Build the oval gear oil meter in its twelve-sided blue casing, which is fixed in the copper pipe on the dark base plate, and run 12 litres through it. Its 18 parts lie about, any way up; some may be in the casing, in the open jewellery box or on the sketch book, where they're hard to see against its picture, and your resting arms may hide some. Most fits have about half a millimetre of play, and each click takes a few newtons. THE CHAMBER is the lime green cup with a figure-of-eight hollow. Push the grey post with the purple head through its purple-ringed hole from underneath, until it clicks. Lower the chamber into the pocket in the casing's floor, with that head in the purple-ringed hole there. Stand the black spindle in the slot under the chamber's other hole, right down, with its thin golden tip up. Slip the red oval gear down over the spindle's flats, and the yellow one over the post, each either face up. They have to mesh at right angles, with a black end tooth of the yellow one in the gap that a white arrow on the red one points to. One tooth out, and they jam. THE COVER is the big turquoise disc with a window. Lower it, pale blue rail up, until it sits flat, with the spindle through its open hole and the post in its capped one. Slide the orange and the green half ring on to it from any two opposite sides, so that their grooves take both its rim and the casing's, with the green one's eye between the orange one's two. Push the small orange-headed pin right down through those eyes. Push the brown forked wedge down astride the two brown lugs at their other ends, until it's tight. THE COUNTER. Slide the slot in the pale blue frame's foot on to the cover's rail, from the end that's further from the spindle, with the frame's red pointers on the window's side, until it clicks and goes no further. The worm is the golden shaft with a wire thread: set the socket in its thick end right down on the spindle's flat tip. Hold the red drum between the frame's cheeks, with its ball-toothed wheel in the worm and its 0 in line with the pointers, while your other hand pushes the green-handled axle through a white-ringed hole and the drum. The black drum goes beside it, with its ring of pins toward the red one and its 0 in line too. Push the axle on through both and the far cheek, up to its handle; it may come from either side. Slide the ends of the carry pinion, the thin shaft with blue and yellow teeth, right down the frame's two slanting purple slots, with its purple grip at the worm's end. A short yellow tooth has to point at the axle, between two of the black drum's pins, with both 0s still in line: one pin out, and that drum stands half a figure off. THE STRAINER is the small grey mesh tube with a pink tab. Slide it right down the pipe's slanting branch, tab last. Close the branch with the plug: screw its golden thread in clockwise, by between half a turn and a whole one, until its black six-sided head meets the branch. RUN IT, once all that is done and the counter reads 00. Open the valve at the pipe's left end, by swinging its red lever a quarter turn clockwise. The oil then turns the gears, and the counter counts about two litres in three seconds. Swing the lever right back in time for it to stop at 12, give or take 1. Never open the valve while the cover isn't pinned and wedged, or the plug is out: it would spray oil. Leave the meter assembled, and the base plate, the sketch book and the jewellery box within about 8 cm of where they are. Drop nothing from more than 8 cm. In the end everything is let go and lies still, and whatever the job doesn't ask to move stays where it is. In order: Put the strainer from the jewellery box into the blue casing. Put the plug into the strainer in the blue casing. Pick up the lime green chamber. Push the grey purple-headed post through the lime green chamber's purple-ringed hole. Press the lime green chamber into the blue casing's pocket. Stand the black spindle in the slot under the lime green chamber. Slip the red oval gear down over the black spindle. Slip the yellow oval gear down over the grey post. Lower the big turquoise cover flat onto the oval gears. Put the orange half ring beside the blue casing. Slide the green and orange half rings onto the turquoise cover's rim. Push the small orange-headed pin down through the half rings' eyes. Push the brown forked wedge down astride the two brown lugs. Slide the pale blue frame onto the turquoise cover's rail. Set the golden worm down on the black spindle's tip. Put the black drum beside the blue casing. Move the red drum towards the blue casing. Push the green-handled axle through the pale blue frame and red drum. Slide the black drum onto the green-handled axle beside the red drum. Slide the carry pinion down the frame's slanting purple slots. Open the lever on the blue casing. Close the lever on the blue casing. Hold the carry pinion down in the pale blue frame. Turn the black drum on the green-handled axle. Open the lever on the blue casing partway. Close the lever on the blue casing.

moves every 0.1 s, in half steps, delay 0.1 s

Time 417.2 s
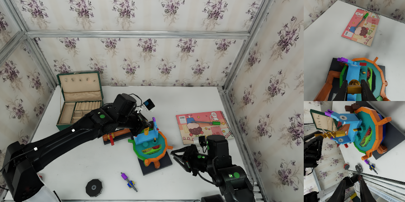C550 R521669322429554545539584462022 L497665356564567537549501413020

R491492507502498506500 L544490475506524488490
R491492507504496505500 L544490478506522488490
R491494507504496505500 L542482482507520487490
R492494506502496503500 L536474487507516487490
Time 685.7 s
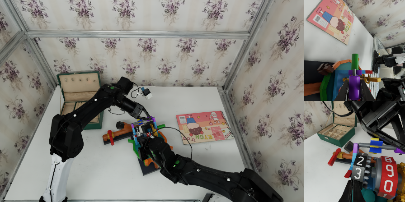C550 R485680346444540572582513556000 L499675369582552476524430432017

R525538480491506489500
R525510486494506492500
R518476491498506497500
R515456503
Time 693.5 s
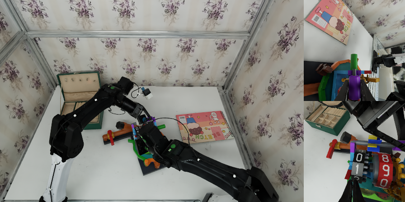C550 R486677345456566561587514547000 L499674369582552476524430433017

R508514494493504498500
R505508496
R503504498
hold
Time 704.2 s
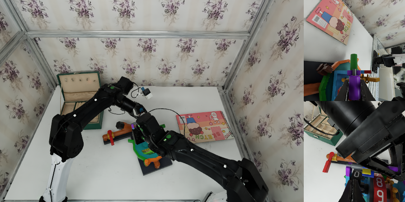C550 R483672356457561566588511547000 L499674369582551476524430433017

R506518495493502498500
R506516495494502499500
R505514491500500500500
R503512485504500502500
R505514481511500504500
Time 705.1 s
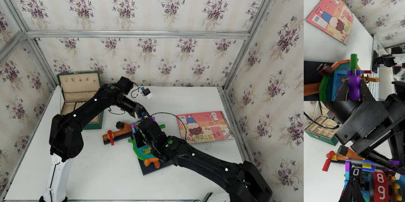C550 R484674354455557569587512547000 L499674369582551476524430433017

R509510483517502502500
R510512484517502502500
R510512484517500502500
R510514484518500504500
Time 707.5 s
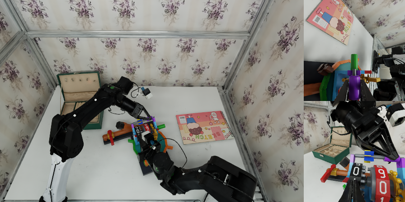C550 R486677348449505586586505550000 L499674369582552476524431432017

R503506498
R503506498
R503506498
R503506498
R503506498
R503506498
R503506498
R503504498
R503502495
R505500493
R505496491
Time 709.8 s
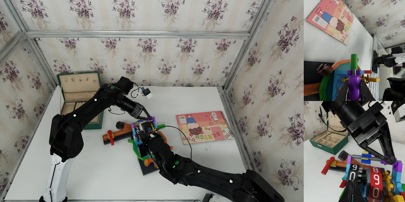C550 R487673349452533581587505550000 L499674369582552476524430432017

R493502513476498496500
R491502517476500496500
R489500519476500496500
R491504515479500496500
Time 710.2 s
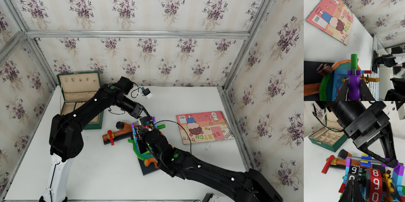C550 R486672352453542577587507549000 L499674369582552476524430432017

R493506513479500496500
R493506513480500498500
R491506517480500498500
R491502515486500498500
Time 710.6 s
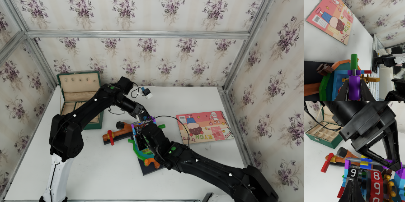C550 R486673354455551573587508548000 L499674369582552476524430432017

R493504511489500499500
R493506508491500502500
R493506508494500502500
R493506508495500504500
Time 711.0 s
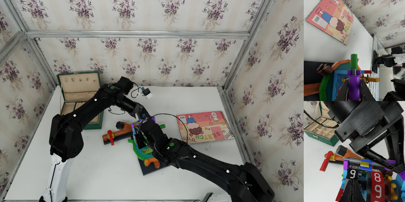C550 R485674354455555571587509548000 L499674369582552476524430432017

R495508507
R495508507
R494508499500500503500
R493508495504498505500
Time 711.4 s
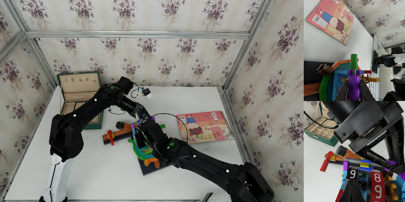C550 R485674355455555570587509548000 L499674369582552476524430432017

R497510492507498505500
R501510489507500505500
R503512485508500504500
R503512485510500503500
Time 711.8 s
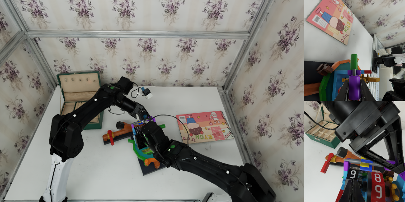C550 R485674354453551572587510549000 L499674369582552476524430432017

R503512485510500503500
R502512486510500503500
R503512488510500500500
R503514488510498500500
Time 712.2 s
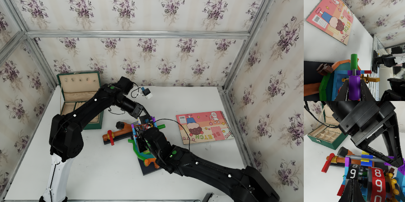C550 R486675352452545575587510549000 L499674369582552476524430432017

R501512492507498499500
R501510494
R499510496
R499510496
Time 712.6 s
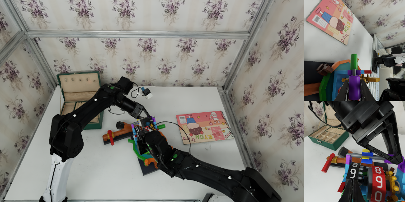C550 R486675351452542577586510549000 L499674369582552476524430432017

R500510497
R500510497
R500510497
R500508497
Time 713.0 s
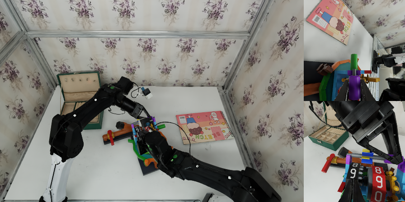C550 R486675351451541577586509549000 L499674369582552476524430432017

R500508497
R500508497
R500508497
R500508497
R500508497
R502508499
R502508499
R502508499
R502506499
R502506499
R502506499
R502506499
R502506499
R502506499
R502506499
R502506499
R502506499
R503508498
R503508495
R502510493
R502510493
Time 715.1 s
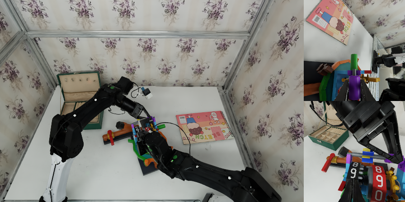C550 R486675351452541577586509550000 L499674369582552476524430432017

R502508496
R503506498
R502504499
R502504499
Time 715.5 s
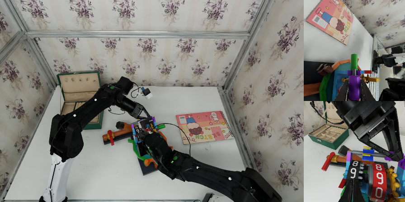C550 R486676350452542577586508550000 L499674369582552476524431432017

R503504500
R503504500
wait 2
L500502500
L502506499
L500506497
L502508496
L501510494
L502508493
L502506493
L503508490
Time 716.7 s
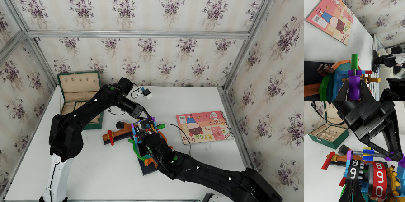C550 R486676350452542577586508550000 L499675369583551476524430432017

L503508490
L503510490
L503510490
L504510489
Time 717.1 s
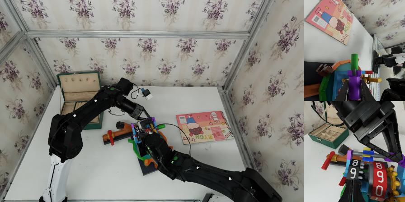C550 R486676350452542577586508550000 L499675369583551476523430432017

L503508490
L503508490
L503508490
L504508492
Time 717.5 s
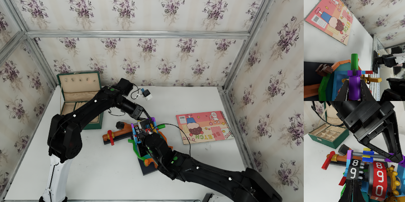C550 R486676349452542577586508550000 L499676369583550476523430432017

L503508490
L502508493
L502508493
L503508495
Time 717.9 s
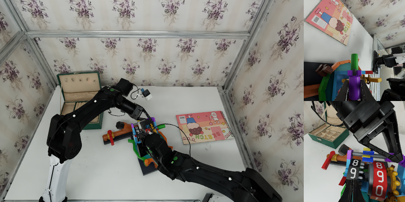C550 R486677349452542577586508550000 L499675368583550477523431432017

L503508495
L502508496
L502508496
L501508494
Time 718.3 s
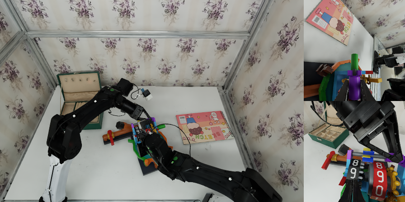C550 R487676349452542577586508550000 L500676368583551477523431431017

R501498504 L500506497
R501498504 L499502498
R499496506
R499494508 L499502498
R501494507
R499494506
R498494507
R498494507
R499494506
R498494507
R498494507
R498494507
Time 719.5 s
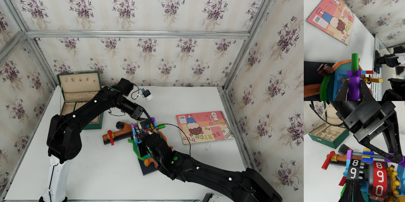C550 R487676349452542577586508550000 L500676368582552478524432430017

R498494507 L498500501494502499490
R498494507 L498500501494502499490
R498494507
R498494507
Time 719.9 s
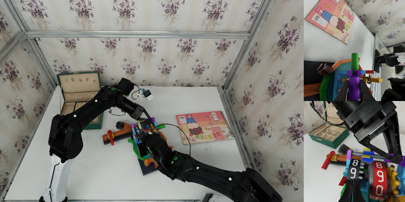C550 R487676349452542577586508550000 L500676368582553476524432431017

R498494507
R498494507
R501498504
R501500502
R503502500499500498500 L498498501493500495490
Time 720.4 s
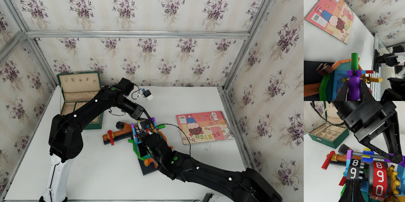C550 R487677349452542577586508550000 L500676368582552476524431431017

R506504498 L500498503488500494490
R504504499 L498498504482498494490
R504504499 L498498504478498492490
R504502502 L498498507478498492490
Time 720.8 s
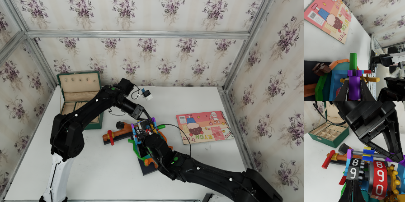C550 R487677349452543576586508550000 L500676368583548472522426437017

R504502502 L498498507478500492490
R504500502 L499498506485500494490
R502500503 L498498504495500497490
R502492506 L498496504
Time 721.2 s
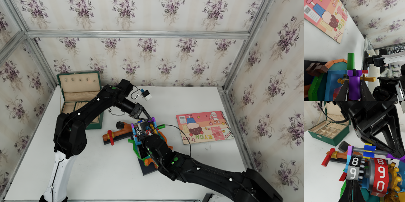C550 R487678348452545575586507551000 L500676368585541467519418446017

R501492507 L498496504
R501492507 L498496504
R501490507 L498496504
R501490507 L498498504
R501490507 L498498504
R501490507 L498498504
R501490507 L498498504
R501490507 L498498504
R501490507 L500498503
R501490507
R501490507
R501490507 L500498503
R501490507
R501490507
R501490507 L500496503508500501490
R501490507 L500494503512500503490
R501488507 L499494506519500505490
R501488507 L499494506523498507490
R502486506 L498494507523498507490
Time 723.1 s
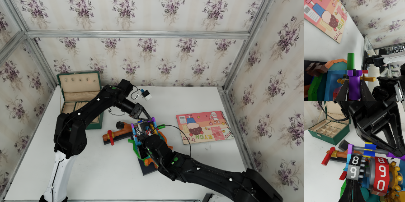C550 R487679348452546575586507551000 L500676368585541467519418446017

R501484507504504505500 L497494505521498507490
R501482504504504505500 L498494504517498505490
R501480504505504503500 L498494504515498503490
R501478504507504505500 L498494504514498505490
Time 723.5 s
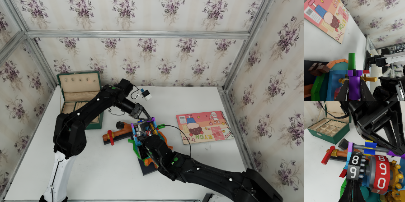C550 R487679347452546574586507551000 L499676369584543469520420443017

R502476503507504505500 L500494503512500503490
R502470503506504508500 L500496503507500502490
R502464506507504509500 L498496501
R499456508509504511500 L498496501
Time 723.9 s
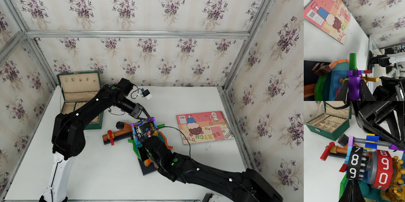C550 R488682346453550573586505551000 L499676369584546471521424439017

R496450511511504514500
R494446512512504516500
R493442513514504517500
R494442515515504516500
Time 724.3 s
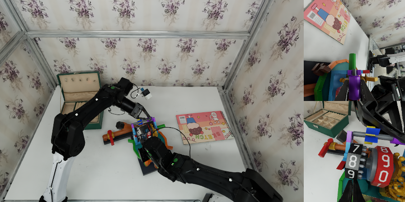C550 R489683345454552572586504551000 L499675369584547472521424438017

R493446513514504517500
R493454513511504514500
R493468511509502511500
R495478509505502506500
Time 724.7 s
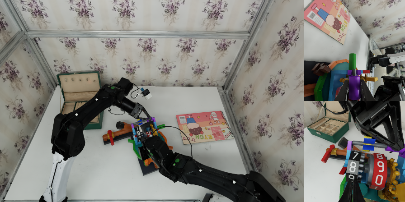C550 R488679346453546575586506551000 L499675369584547472521424438017

R495484507
R497490502
hold
R502504499
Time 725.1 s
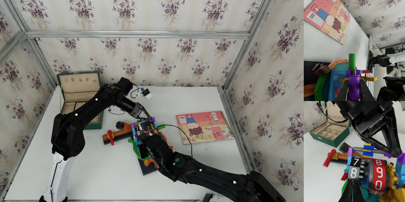C550 R487676347452543576586507550000 L499674369584547472521424438017

R502504499
R502504499
R502504499
R500504497
R500504497
R502504499
R502504499
R502504499
R499504498
R500504500
hold
R500504503507504502500
R497508505514510505500
R497510505518508506500
R495516504519506505500
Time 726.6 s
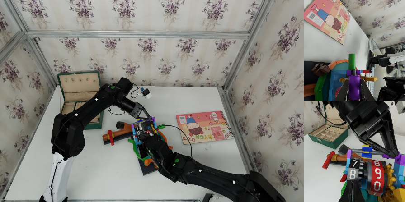C550 R487676348453540579587507549000 L499674369584547472521424438017

R499510508517504505500
R497502510512502503500
R496496508503500500500
R496498508495500497500
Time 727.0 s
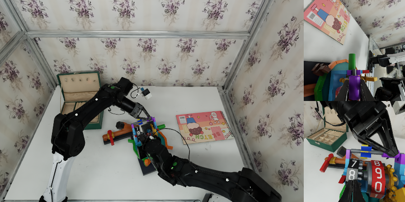C550 R487677349454535582588507547000 L499674369584547472521424438017

R496500511489498493500
R492498509484498492500
R495508509481498492500
R494516505477496490500
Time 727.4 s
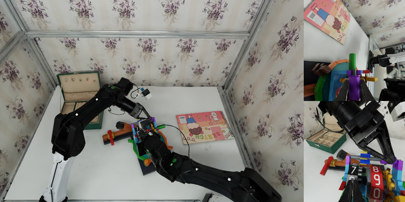C550 R487673350455537582589507545000 L499675369584547471521424438017

R495524504476496489500
R494526505475496487500
R492524503474494490500
R492524503474494490500
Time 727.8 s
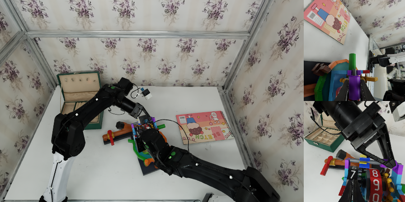C550 R486672352457545578589508545000 L499675369584547471521424438017

R494526502474496490500
R494526502474496490500
R494526502474496490500
R495526504474496490500
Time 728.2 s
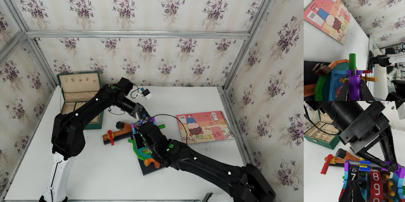C550 R485672354458553574589509544000 L499675369584547471521424438017

R495526504474496490500
R494526502474496490500
R496528498479494493500
R496526495485494494500
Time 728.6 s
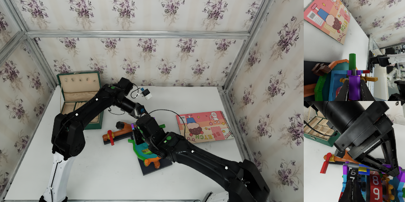C550 R485671356460561569590510543000 L499675369584547471521424438017

R497526492489496496500
R495522494492496496500
R495518497493496498500
R493516498494496499500
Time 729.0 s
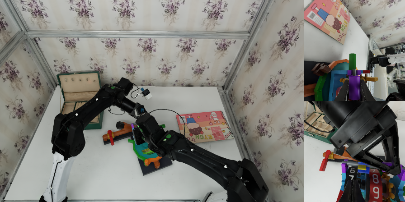C550 R485673356461564566590510543000 L499675369584547471521424438017

R493512498
R496506498
R499506498
R499506498
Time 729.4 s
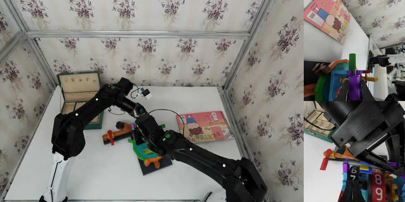C550 R484674355460565565589511544000 L499675369584547471521424438017

R500506500
R500506500
R502506499
R500506497
R500506497
R500506497
R500506497
R500506497
R502506499
R502506499
R502506499
R500506497
R502506499
R502504499
R502506499
R502504499
R501500502
R501498502
R500496500
R501492502
R500488503
R501484494507500502500
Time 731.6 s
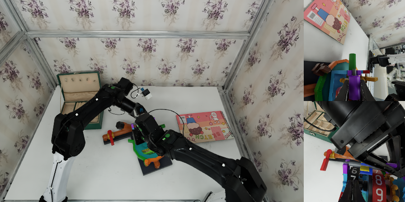C550 R484674356460565565589511544000 L499675369584547471521424438017

R501480489514500505500
R507482479530500509500
R512482470541500514500
R514486469545502513500
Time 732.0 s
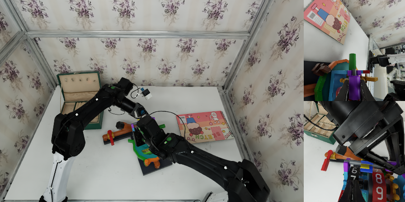C550 R485674354457559568588512545000 L499675369584547471521424438017

R510486480543504512500
R507476492540506512500
R504464505534506514500
R503452510530508515500
